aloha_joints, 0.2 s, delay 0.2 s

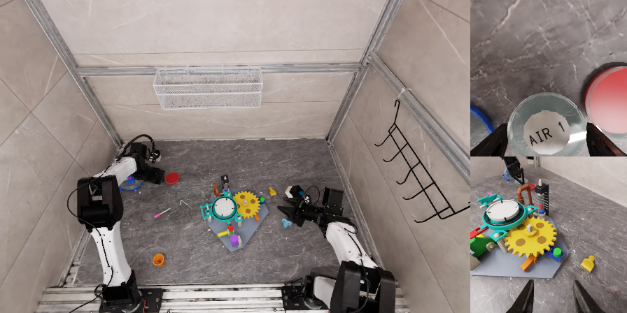R joints -15 69 30 -12 -57 -46, 285 -232 137, 54 73 -42, 81 -59 1, 40. L joints 5 126 92 -39 4 18, 489 330 24, 31 -5 -95, -24 -97 -3, 76. Camera -104 -50 896, 64 0 -77, -2 -100 -1
[0.084, 2.192, 1.612, -0.689, 0.069, 0.313, 0.82, -0.253, 1.196, 0.524, -0.209, -0.999, -0.808, 0.43]

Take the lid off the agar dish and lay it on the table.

[0.083, 2.191, 1.620, -0.677, 0.110, 0.311, 0.77, -0.253, 1.196, 0.524, -0.209, -0.999, -0.808, 0.43]
